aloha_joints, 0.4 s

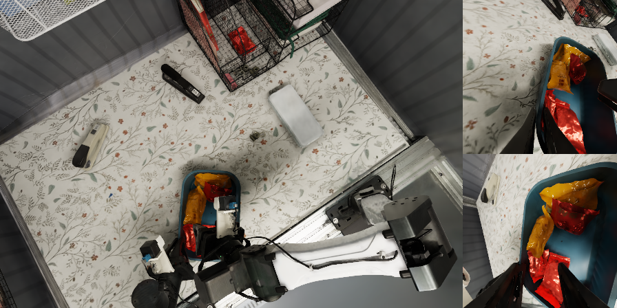R joints 75 106 77 -33 32 102, 194 92 111, 60 23 -77, -39 -75 -53, 56. L joints -24 35 12 -19 10 -13, 197 185 68, 59 -46 -66, -34 -89 31, 9. Camera 231 -6 774, 13 -9 -99, -55 -84 0
[-0.411, 0.608, 0.203, -0.337, 0.172, -0.232, 0.10, 1.302, 1.858, 1.336, -0.575, 0.560, 1.786, 0.63]

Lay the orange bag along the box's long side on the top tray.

[-0.411, 0.608, 0.203, -0.337, 0.172, -0.232, 0.06, 1.262, 1.893, 1.189, -0.238, 0.602, 1.813, 0.74]
